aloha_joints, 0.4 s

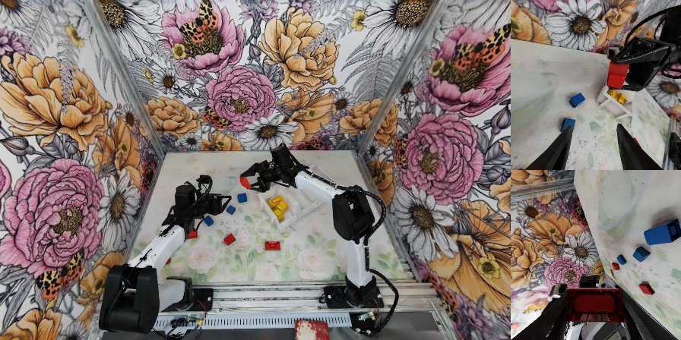R joints 31 120 95 -14 -49 77, 401 83 182, 5 91 -42, -32 -38 -87, 63. L joints -5 69 34 5 36 -12, 331 174 167, 65 -65 -39, -47 -75 47, 56. Camera -136 54 887, 65 -1 -76, -2 -100 0
[-0.091, 1.203, 0.592, 0.092, 0.634, -0.214, 0.60, 0.538, 2.096, 1.663, -0.241, -0.862, 1.339, 0.68]

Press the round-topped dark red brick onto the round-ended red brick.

[-0.198, 1.439, 0.626, 0.639, 0.658, -0.514, 0.61, 0.504, 2.127, 1.727, -0.262, -0.973, 1.555, 0.52]
